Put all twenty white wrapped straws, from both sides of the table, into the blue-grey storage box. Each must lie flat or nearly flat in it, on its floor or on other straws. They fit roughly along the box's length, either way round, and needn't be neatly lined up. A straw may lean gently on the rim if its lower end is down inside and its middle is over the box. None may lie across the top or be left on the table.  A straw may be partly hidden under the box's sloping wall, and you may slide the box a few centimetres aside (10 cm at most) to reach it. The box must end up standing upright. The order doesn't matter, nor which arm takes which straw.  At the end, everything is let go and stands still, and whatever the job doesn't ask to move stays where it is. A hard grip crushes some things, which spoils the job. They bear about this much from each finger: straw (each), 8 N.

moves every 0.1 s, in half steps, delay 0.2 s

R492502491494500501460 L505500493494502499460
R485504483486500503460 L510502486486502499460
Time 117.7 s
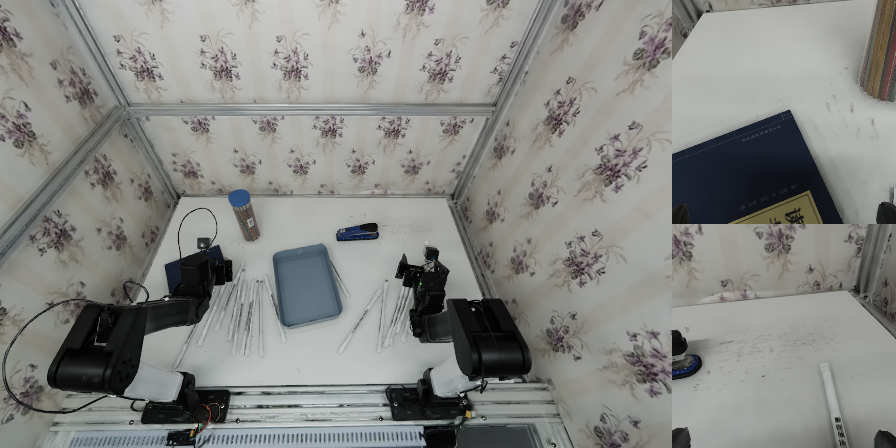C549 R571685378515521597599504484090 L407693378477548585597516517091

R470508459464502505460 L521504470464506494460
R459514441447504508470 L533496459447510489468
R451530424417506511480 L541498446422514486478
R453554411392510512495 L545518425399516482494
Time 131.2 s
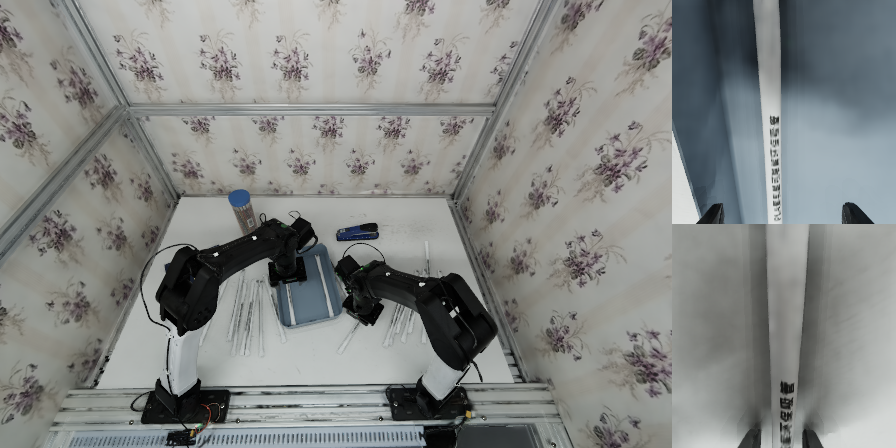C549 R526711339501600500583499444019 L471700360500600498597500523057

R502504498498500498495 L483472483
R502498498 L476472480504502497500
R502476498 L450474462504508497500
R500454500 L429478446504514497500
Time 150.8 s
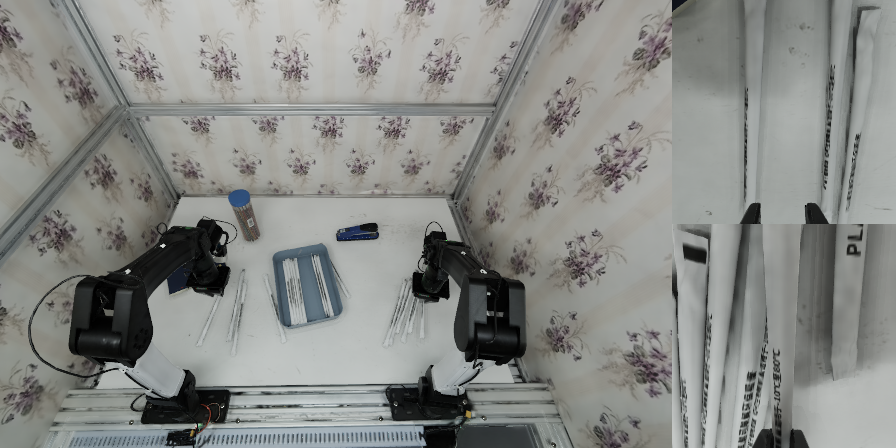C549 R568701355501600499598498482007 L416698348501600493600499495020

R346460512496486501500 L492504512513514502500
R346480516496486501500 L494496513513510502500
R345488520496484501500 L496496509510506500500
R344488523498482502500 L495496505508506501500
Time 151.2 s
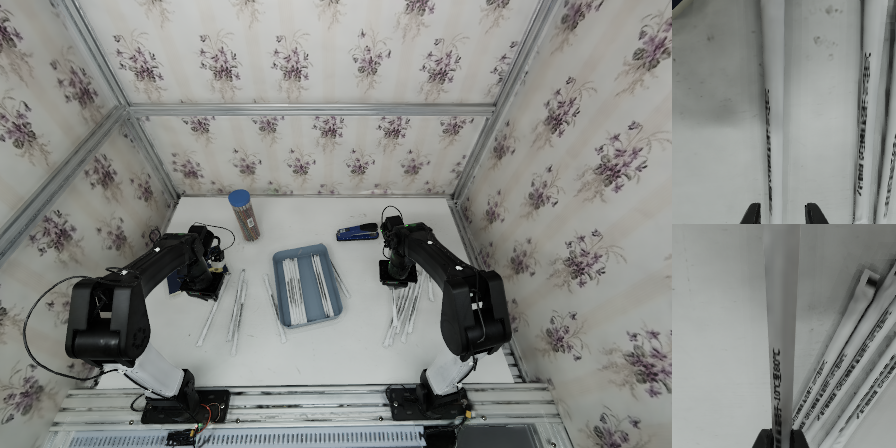C549 R542695359503600500600497498007 L415700348501600495599498488020

R342486527498482502500 L494496501506504501500
R342488525498482502500 L496494501506504501500
R341490521498482502500 L496494503
R356494514496486501500 L496496503
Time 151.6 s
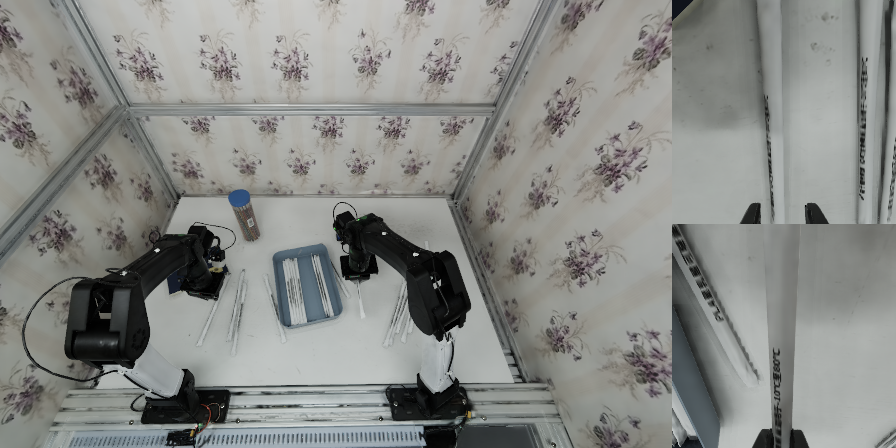C549 R515695365503600501599497513007 L415700348501600497599499486020

R374498509496488501500
R417504501494496499500
R450506495494500499500
R482500489493502497500
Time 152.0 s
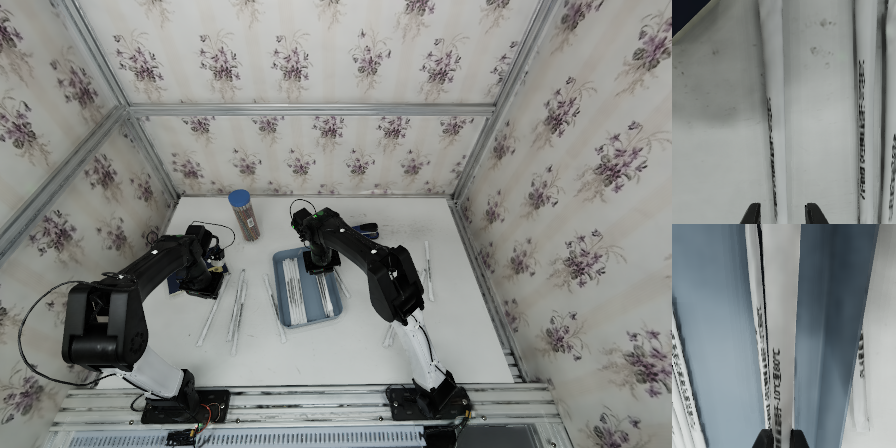C549 R491698369502600502597498524007 L415700349501600498599499485020

R494492491
R495488493
R495488493
R493488495
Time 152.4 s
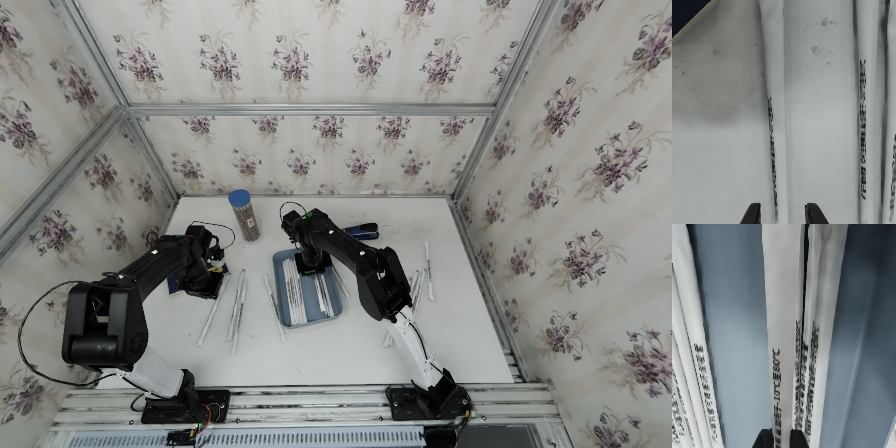C549 R490699368504600500597497524007 L415700349501600498599499485020

R493490495
R495490497
R497494496
R499498496
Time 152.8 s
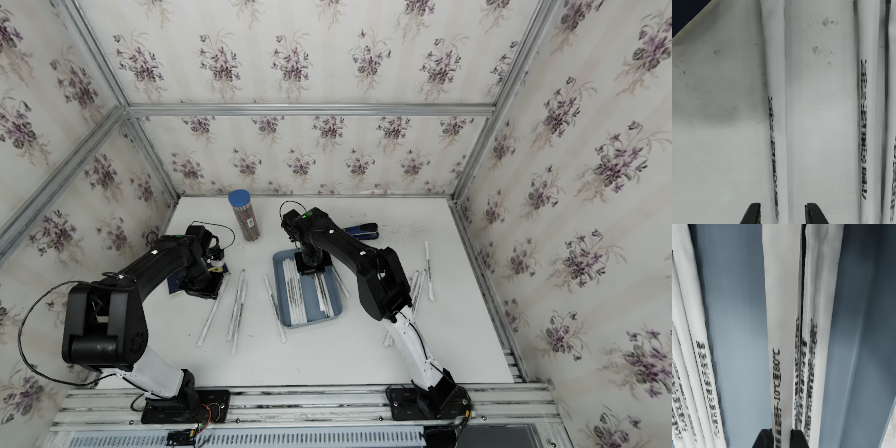C549 R490697369503600500597497522007 L415700349501600498599499485020

hold
hold
hold
hold
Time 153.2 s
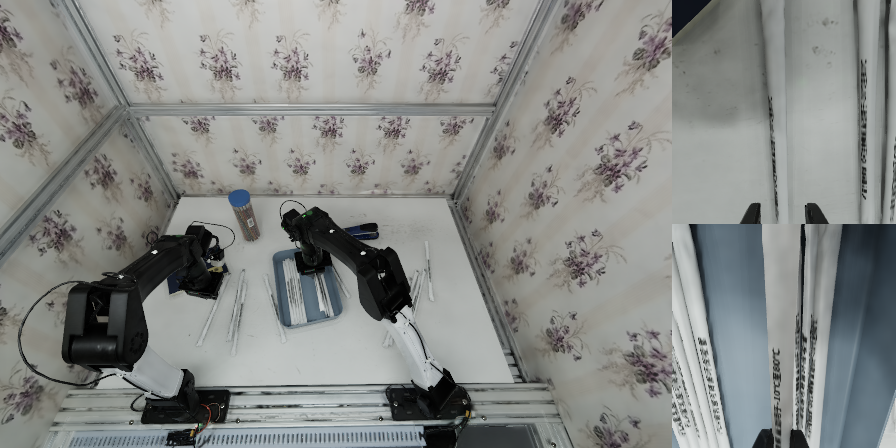C549 R490697368503600499598497522007 L415700349501600498599499485020

R498514502 L498520498
R498530502 L498542498498498500500
R498548502 L498558500
R500564500 L498566509
R498556502 L498560513
R495544507 L499548514
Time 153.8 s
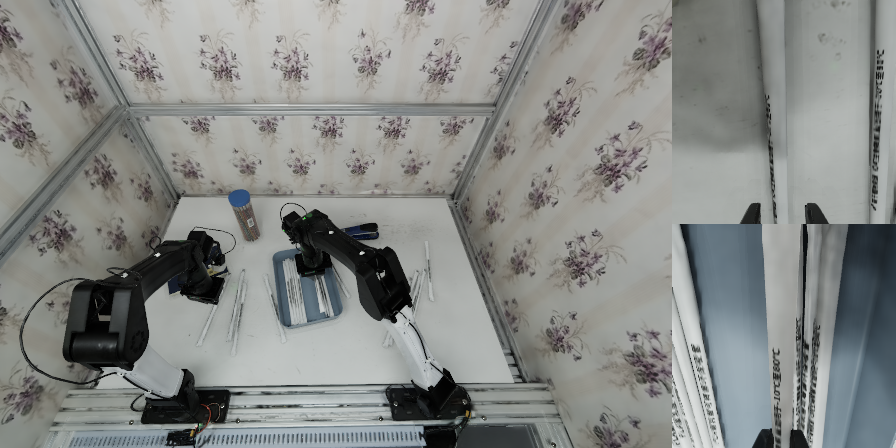C549 R490703368504600498598497522007 L415708347500600496599499485020

R495528507503500504513 L499532516506498501500
R497520505503500504513 L499524514
R500502502502500502508 L498518513
R500486502 L499514508
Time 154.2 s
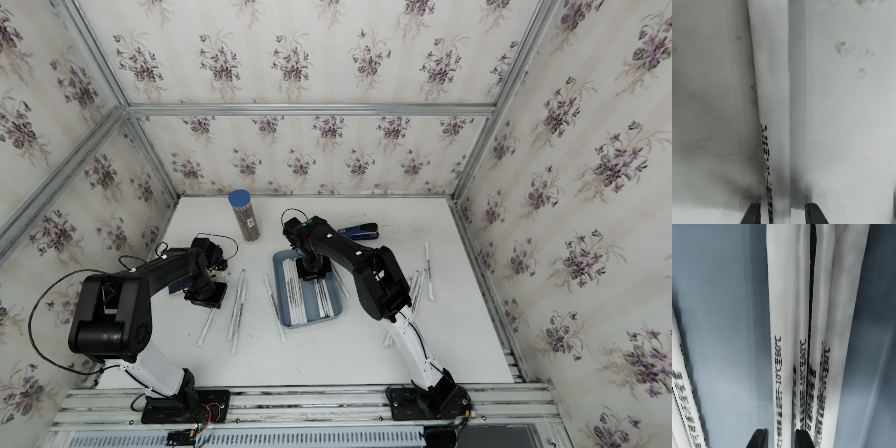C549 R490707368503600499598497522019 L414712348500600498599499485020

R500450502 L499512506
R500420502 L499510504
R502418500 L499510504
R509436492 L499510504
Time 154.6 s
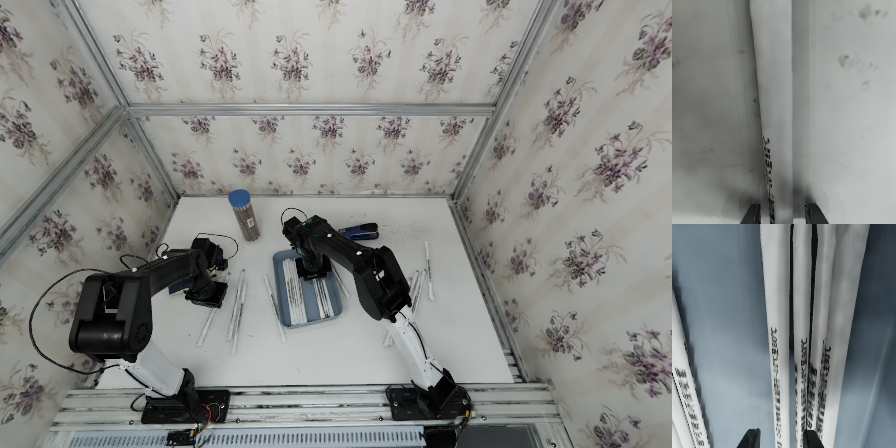C549 R489702369502600500598498522019 L414712348500600499599500485020

R516468487495500495500 L499510504498498500488
R514484487495500495500 L499510504498498500488
R526494495 L498504502498498500493
R537496501498502498500 L500498502
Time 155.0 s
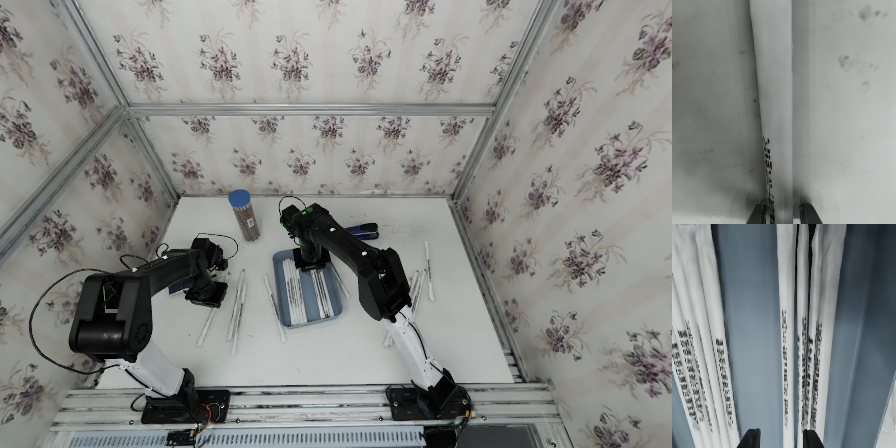C549 R489694369502600500598498522019 L414712348500600499599500485008

R579498512500506498500 L502476502
R616490523502510500500 L505454503
R652470543507514505500 L539420511498494500500
R663458555514514510500 L573394521500490500500
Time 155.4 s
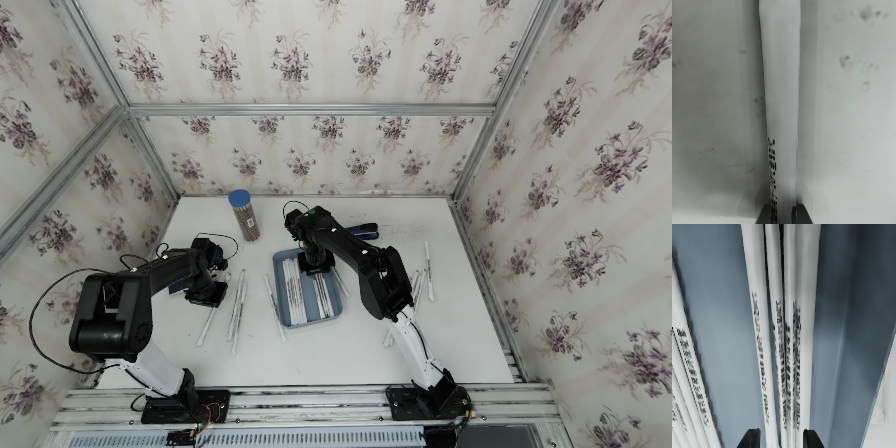C549 R502698368507600493598495517019 L414710349500600498599500487007

R668464552516514507500 L623400526502482500500
R667476546513512506500 L653418525500474498500
R667482544513512504500 L666452518494464499500
R671484544511510502500 L666480520490456500500
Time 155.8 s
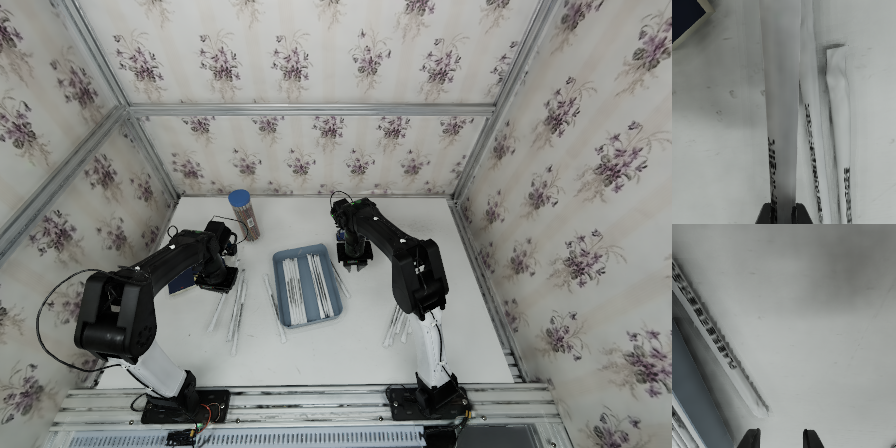C549 R530695375503600494600498502019 L434695356500600502599500489007

R672482541510510500500 L664498520490452500500
R674480539510510498500 L665500524492450499500
R674480537510508498500 L655500524496454499500
R674480539509506496500 L644504522496460499500
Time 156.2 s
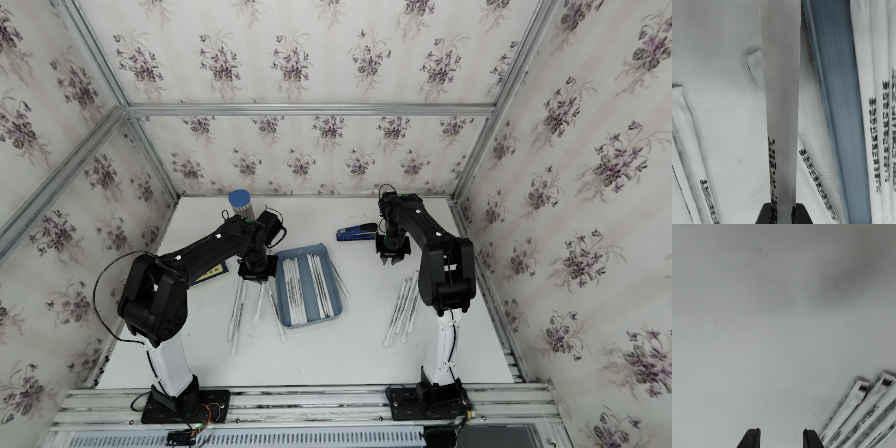C549 R559696381500600495599500489019 L463696362500600500600500505007

R653492535507502495500 L599512508494468501500
R628512523501498496500 L565516500492476501500
R578534506495494497500 L524510489492484501500
R539542501497492496500 L508502490494490501500
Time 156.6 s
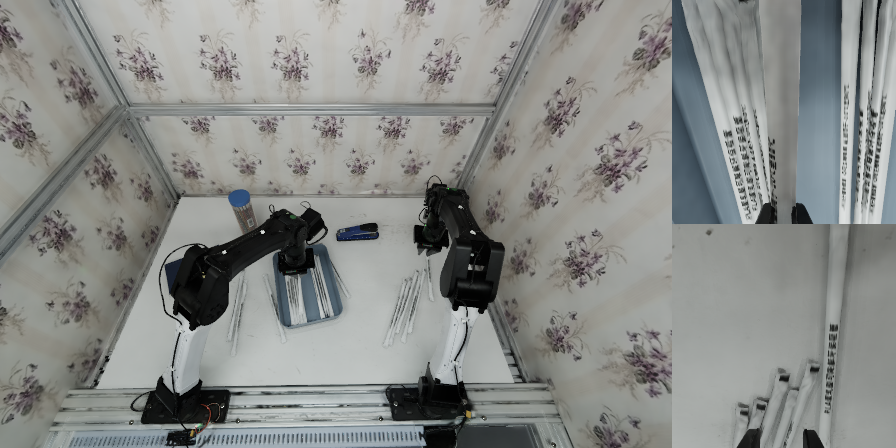C549 R582694387500600500598500481019 L480698366501600501599499517007

R514528501499490496500 L506496489496494501500
R508518501501492496500 L506494491
R508510501501494496500 L506494491
R510510498499496496500 L506494491
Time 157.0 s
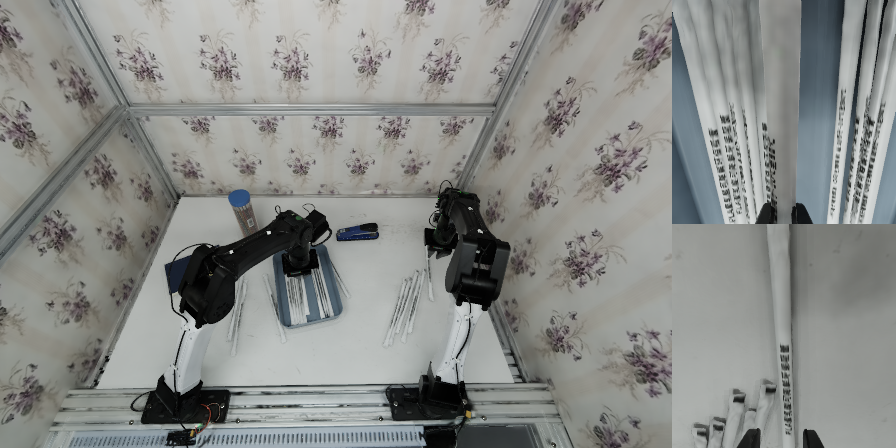C549 R586698388499600499598500483019 L480699366500600500598500521007

R508510497 L507496493
R508510497 L505500495
R507510495 L503502495
R506506497 L504502497
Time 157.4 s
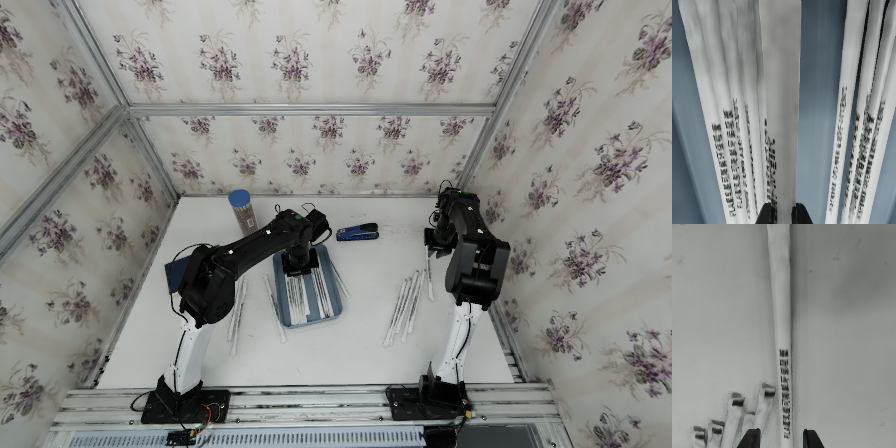C549 R586698388500600499599500484019 L480698366500600499597500522007

R504504499
hold
hold
hold
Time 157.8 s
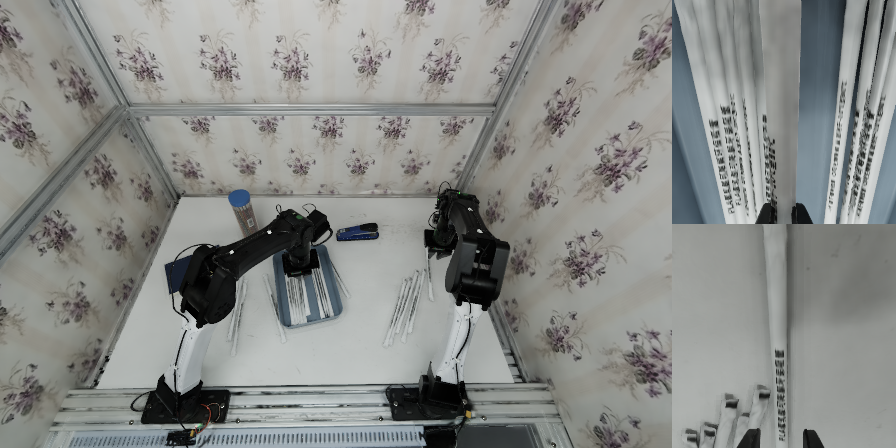C549 R587699388501600498599498485019 L480698365500600498598501522007

hold
R498520500 L500516500
R496542501500498500500 L500532498
R496560501 L500550498
R497566505 L497562496
R500552510 L500554502
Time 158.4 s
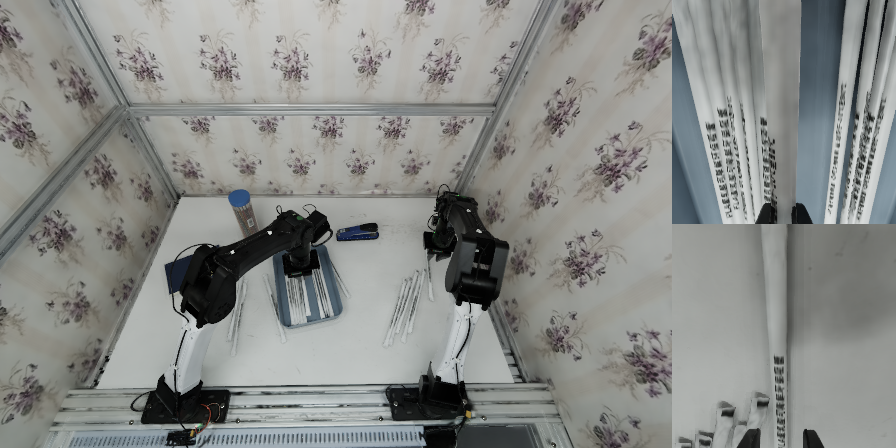C549 R586704386501600497599499485019 L480701365499600498598501522007

R501538514506498499500 L503544504
R503522514506498499500 L503528506502498498509
R502514512 L503518504502498498509
R501510508 L500496500502498498505
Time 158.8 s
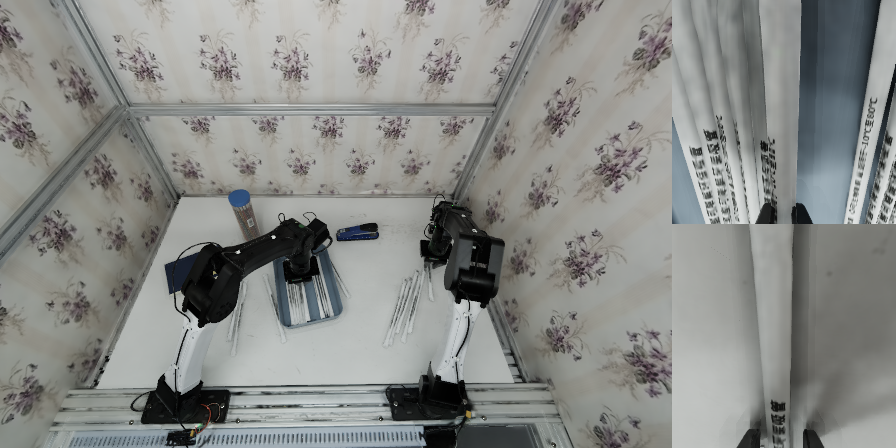C549 R586711387501600496599498486019 L480707364499600497598501522010

R499510506 L496480499
R499510506 L467448484500502500500
R501510506 L440418470500506500500
R501510506 L394412446502512500500
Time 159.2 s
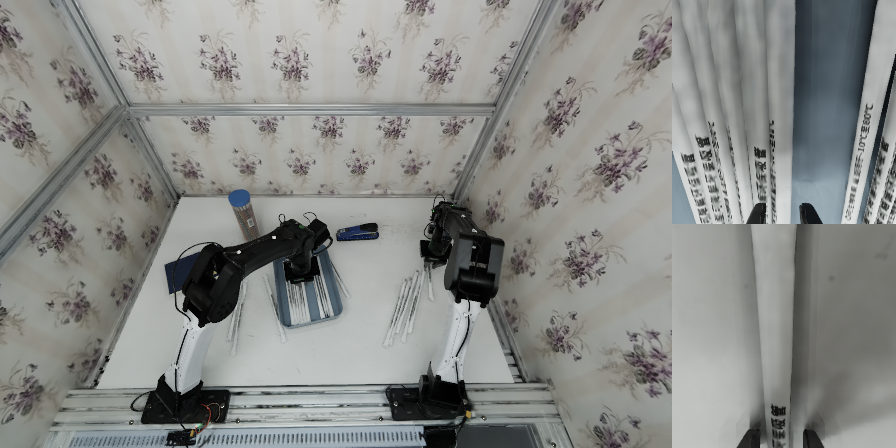C549 R586711387501600496599498486019 L480707364499600497597502522015

R501510506 L355416431504518497500
R499510506 L331444421504524497500
R499510506 L336472427506528497500
R501510506504500499488 L356498435506530497500
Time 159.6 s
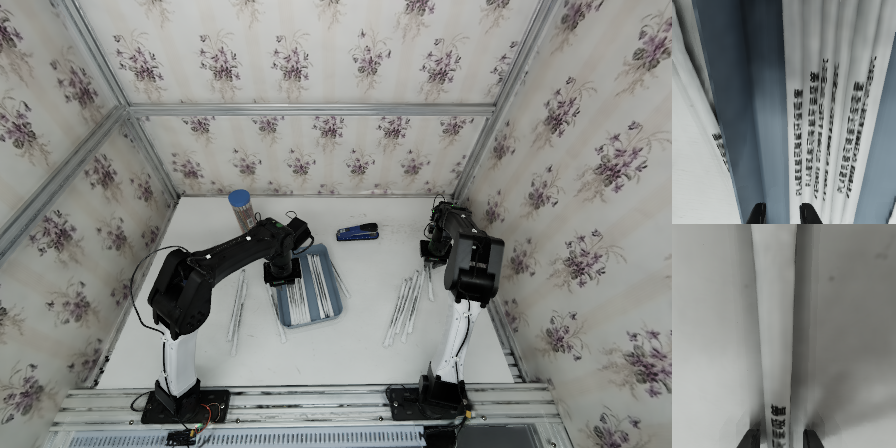C549 R586711387501600496599498486019 L460696353499600495598502519015

R501510506504500499488 L372514444508530497500
R501504506502500500495 L413522467509526496500
R500498502 L446526484509522496500
R498476502 L480516502511518496500
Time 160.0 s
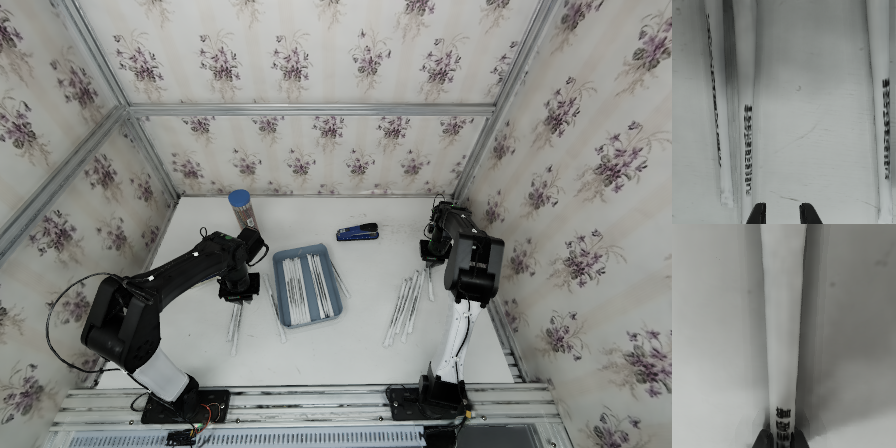C549 R586711387501600497599499486007 L437697341499600493599502511015

R496454503 L491508508511514496500
R459418497502498500500 L494498511511508496500
R421388490504494499500 L493496507510506498500
R366390478502490500500 L494494503508504499500
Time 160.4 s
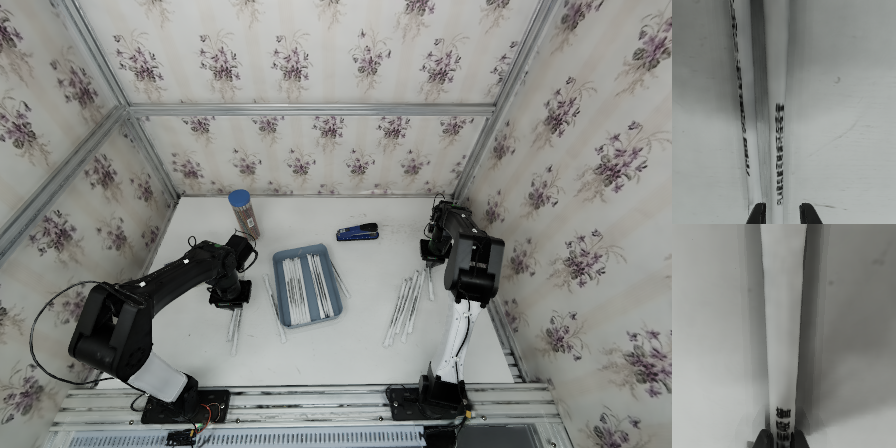C549 R586709387501600497599498487007 L436700341499600494600501505015

R334392470506488501500 L494494501508502499500
R323414468506488501500 L494494501506502499500
R324438461505490503500 L496498503
R327460455500490502500
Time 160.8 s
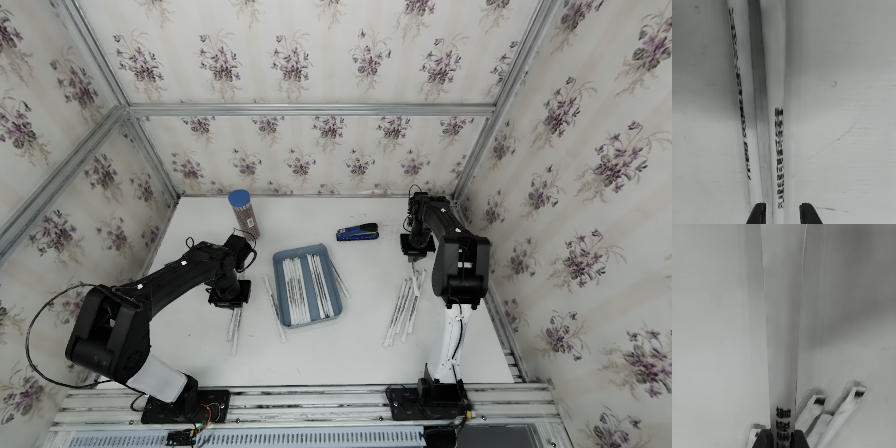C549 R561698385503600498600497499007 L435699341500600497600500503015

R327470455501492504500
R325470457501490504500
R322470464503492506500
R322478470501492506500
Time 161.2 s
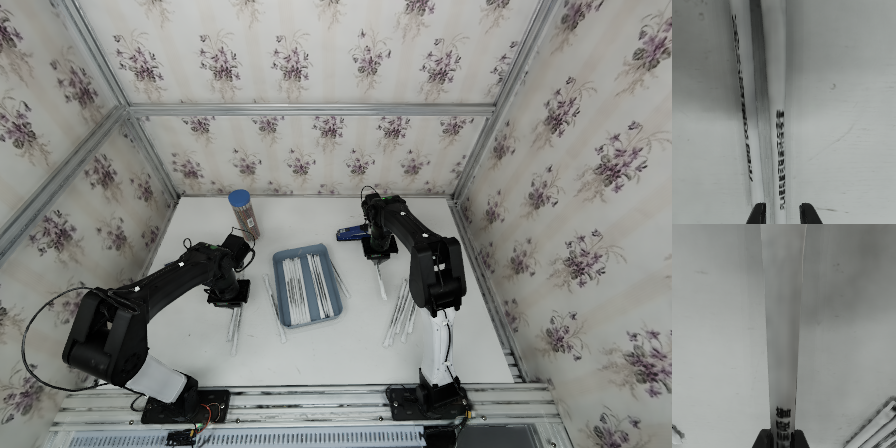C549 R532696379504600499599496512007 L435699342500600498600500503015

R324490463496494503500
R339498463494496503500
R352500460494498501500
R398502466494502501500
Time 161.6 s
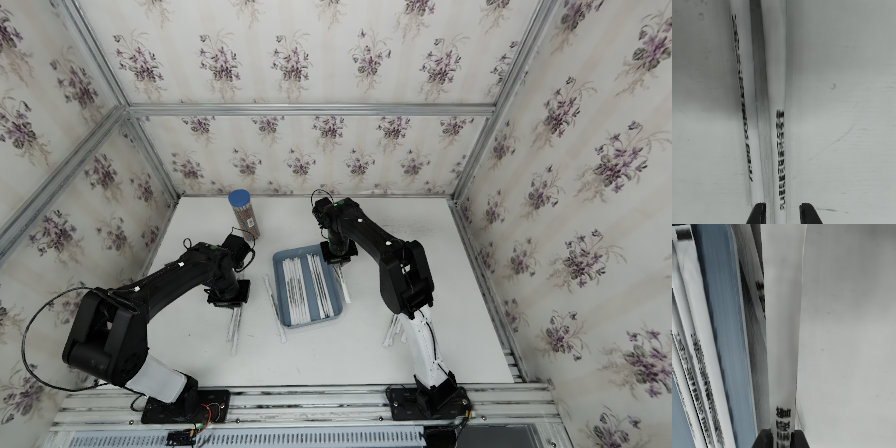C549 R501696376503600502597497523007 L435699342500600498600500503015

R436504471494506499500
R480500479492508499500
R498492490494510501500
R501486492496508503500
